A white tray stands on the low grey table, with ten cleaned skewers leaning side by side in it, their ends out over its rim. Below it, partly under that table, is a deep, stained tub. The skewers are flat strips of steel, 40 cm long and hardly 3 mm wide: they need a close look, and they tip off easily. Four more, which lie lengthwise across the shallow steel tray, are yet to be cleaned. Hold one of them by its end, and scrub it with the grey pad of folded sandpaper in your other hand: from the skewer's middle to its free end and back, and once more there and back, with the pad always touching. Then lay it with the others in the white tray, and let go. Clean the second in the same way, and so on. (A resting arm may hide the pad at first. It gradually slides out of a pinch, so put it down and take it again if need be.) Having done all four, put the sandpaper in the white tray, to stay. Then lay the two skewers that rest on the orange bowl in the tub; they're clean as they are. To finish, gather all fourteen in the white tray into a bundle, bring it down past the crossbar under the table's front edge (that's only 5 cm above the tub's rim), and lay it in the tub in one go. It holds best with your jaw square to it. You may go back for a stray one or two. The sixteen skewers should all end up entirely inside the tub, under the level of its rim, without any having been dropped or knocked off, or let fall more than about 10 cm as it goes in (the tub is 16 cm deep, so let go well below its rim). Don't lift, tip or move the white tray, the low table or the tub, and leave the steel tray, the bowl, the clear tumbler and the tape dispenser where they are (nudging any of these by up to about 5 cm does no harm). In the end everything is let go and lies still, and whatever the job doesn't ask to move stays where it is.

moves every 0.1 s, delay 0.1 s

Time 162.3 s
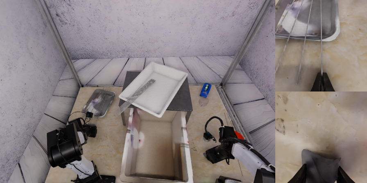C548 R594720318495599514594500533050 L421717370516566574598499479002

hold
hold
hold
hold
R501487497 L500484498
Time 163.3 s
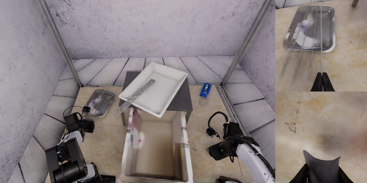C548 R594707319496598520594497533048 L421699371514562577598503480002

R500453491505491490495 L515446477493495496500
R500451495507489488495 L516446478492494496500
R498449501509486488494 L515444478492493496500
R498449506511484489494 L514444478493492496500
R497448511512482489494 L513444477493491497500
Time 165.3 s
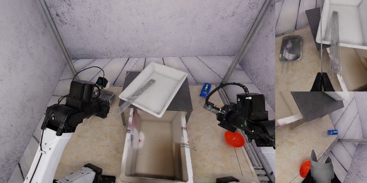C548 R583640341498568573545435561022 L464629346533566567590499457002

R481464528519489492500 L525496483501512500500
R474464528520488492500 L524497483501512500500
R477467525519490493500 L519496486501510500500
R473469524519490494500 L509496493502505500500
R469470523519490495500 L501495499
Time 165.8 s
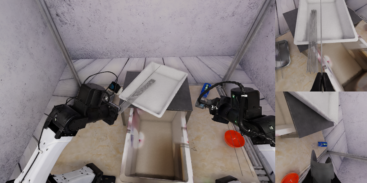C548 R574632347489556582528423557022 L475629338546567559580498440002

R468473522518490495500 L499496501
R465479521517490496500 L499495501
R463484519516490496500 L499496501
R458486518516490497500 L498496501
R471487516513494498500 L499496501
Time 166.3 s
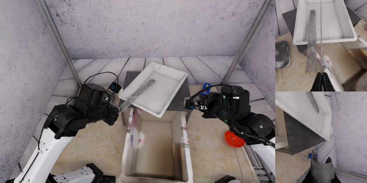C548 R559627351476545586514414549022 L475629338546567559579499439002

R471488515513495499500 L499496501
R467489513513494499500 L499496500
R457491512513491499500 L500496501
R466492512511494499500 L500497501
R467492512512495500500 L501498501
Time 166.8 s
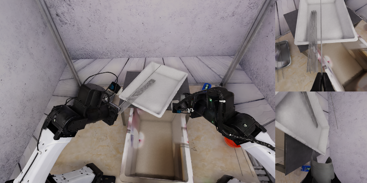C548 R544627353464538585505410543022 L475629338545566560580500440002

R464490511513494500500
R457491511513491500500
R466491511512494501500
R466492511512494501500
R462491508512492501500
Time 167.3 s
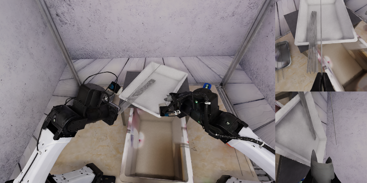C548 R530628355455533583497407536022 L475628338545566560580500440002

R454490508513490501500
R463492508511492502500
R462490507512492502500
R462487506512491503500
R458487505512490503500
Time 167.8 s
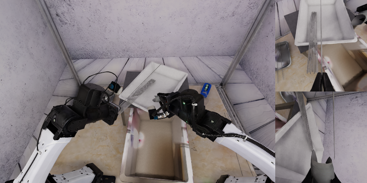C548 R516629356446528580491404528022 L475628338546566560580500440002

R461487506511491503500
R474482505510494504500
R478477504511495505500
R480476503510495505500
R478479503510495505500
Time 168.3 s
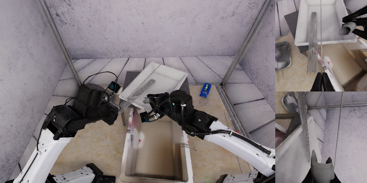C548 R506631357439526575487403522022 L475628338546566560580500440002

R479483503508496504500
R482485503508497504500
R484483503508497504500
R485482503508497505500
R485482503507497505500
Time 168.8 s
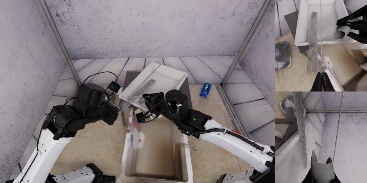C548 R500631357435524573485403518022 L475628338546566560580500440002

R485483503507497505500
R488484503506498505500
R491484502506499505500
R493484502506500504500
R493484502506500504500
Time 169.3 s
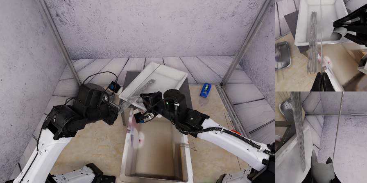C548 R498631357433522571485403516022 L475628338546566560580500440002

R494484503506500504500
R494485503505500505500
R496487503504501504500
R497490502503501503500
R499494502502501502500
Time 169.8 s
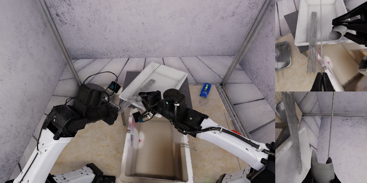C548 R496628358432518571487402513022 L475628338546566560580500440002

R500497502
R501500502
R501502502
R501502501
R501502501
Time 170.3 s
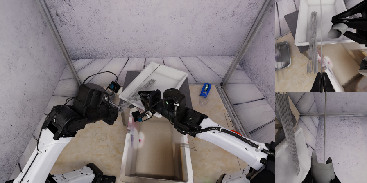C548 R496626358432516572489401511022 L475628338546566560580500440002

hold
hold
R500500500 L503500497500502500500
R500498501 L507500494500504500500
L511500491500506500500
L512500490500507500500
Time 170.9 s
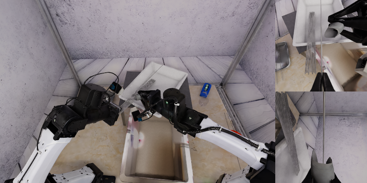C548 R496625358432515572489401511022 L477628337547566559578500437002

R500503500 L511500490500507500500
R500504500 L511500490500507500500
R501504501 L510500490500506500500
R502502502 L511500489499507500500
R505500505 L508501491499505499500
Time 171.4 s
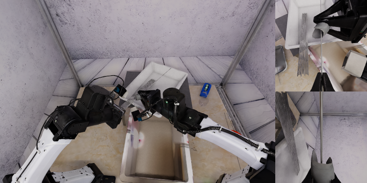C548 R496626358432516572489401512022 L480628334551565556574501432002

R507500507 L507501492498506499500
R513500512 L507501492498506499500
R518500517 L507501492498506499500
R526500525 L506501492498506499500
R531500531 L505501491498506499500
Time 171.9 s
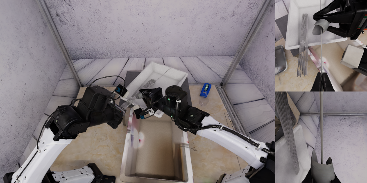C548 R498626361432516571489401512022 L481628334550565556574501432002

R528500527 L505501491498506499500
R526500527 L504501492498505499500
R524500527 L503501493499504500500
R529500532 L502501493499504500500
R535501537 L501502494499504500500
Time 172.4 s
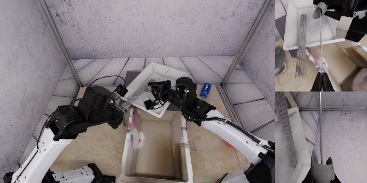C548 R509625371431516570489401512022 L482628334552565555573500431002

R536502538 L501503494498503501500
R534502536 L500503494499503501500
R531503533 L500503495
R528503529 L500502496
R524503525 L500503497
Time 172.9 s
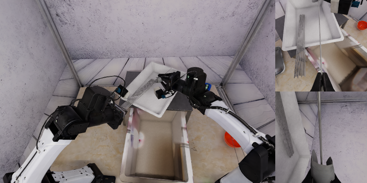C548 R522625385431516571490401512022 L482628333553565555572500430002

R520503521 L500503498
R517502518 L500502498
R515503515 L501502499
R513503512 L501502499
R512502511 L501502499
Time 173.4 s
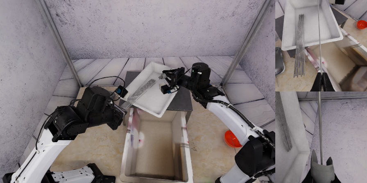C548 R527625391430516570490401512022 L482628332554565554571500430002

R512502512
R513501514
R515501515
R516501515501503499500
R515501513501503499500
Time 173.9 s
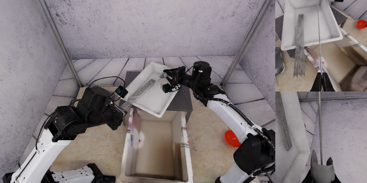C548 R528625393429516569490401513022 L482628332554565554571500429002

R513501511501504499500
R510502509501504500500 L500501501499500500507
R509501508501503500500
R509501508501503500500
R509502508501503500500 L498501503
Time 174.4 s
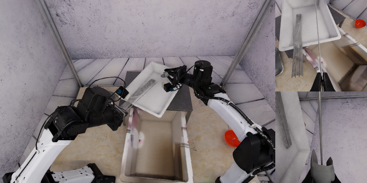C548 R530625394429516569489401513022 L483628331555565552569499428003

R507501507501503500500 L497501503
R504499504 L497500503
R502498502 L497499504
R501498501 L497499504
L498499504
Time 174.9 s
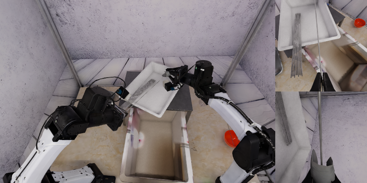C548 R532626396431517571490401513022 L483628331555566551569499427003

L498499503
L498499503
L498499503
L498500503
L498500503
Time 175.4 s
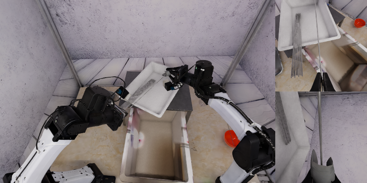C548 R532626396432516571490401512022 L483628331555566551569499427003

L498500503
R499501498 L498500503
R499501498 L498500502
R499501498 L498500502
R499501498 L499500502
R499502498 L499500502
R499502498 L499500502
R499502498
R499501498
hold
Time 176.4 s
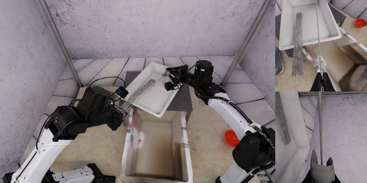C548 R532626396432516571490401512022 L482629332554566552570499428003

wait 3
R495500494 L501498501
R491499490 L501498501
R482499480 L501498501
R474496471 L501497501
R470494467 L502496502
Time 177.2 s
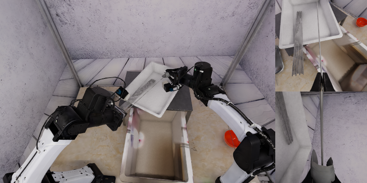C548 R531628394433517572489402513022 L482629332553567552570499429002

R468491466 L503495502
R469492467 L503495501
R469492467 L503496501
R467492466 L503496501
R467493466 L503496501
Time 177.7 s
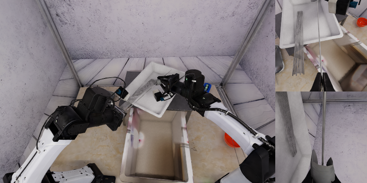C548 R519628382433518572487402512022 L482629332553567552571499429002

R468494467 L503496501
R468494466 L502497500
R467495466 L502497500
R470495469 L502497499
R476495475499499503500 L503498499
